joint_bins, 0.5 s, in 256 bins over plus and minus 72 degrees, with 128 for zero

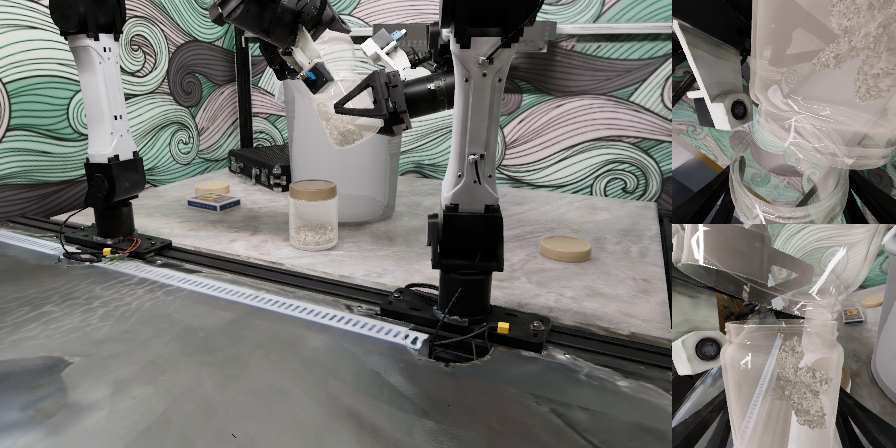R joints 21 79 58 -70 -76 -69, 142 -73 231, -35 90 -25, 90 25 -36, 85. L joints -87 86 86 -55 -67 82, 168 -15 328, 93 -18 -31, -8 74 -66, 85. Camera -626 -463 324, 84 45 -30, 47 -88 0

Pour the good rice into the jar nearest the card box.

128 128 128 128 128 128 118 128 128 128 128 128 128 121
